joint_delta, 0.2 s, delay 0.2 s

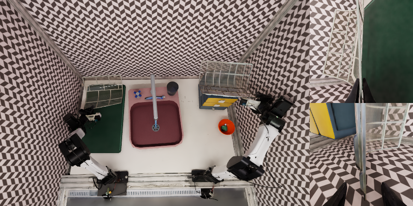R joints -38 100 103 -44 -22 -109, 421 -548 304, 77 -13 -62, 62 -8 78, 51. L joints 35 120 59 27 54 101, 459 467 69, 87 -37 -33, -41 -15 -90, 5. Camera 89 27 1150, 35 0 -94, -1 -100 0

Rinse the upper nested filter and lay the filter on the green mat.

R506506493518516513501 L498522488527485516495
